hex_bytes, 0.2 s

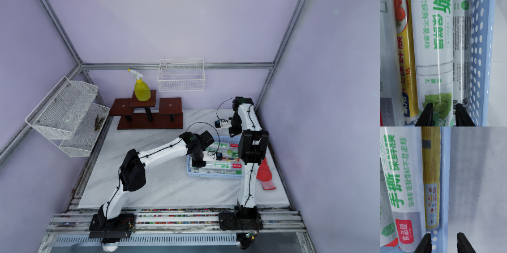R 242 768 565, -7 100 -1, 5 1 100, 27. L 58 779 377, 26 96 5, -8 7 -99, 27. Camera 884, -1 78 63, 100 1 0

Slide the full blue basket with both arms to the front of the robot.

800800800800800800B5E7D88887F57F579F7EFB45
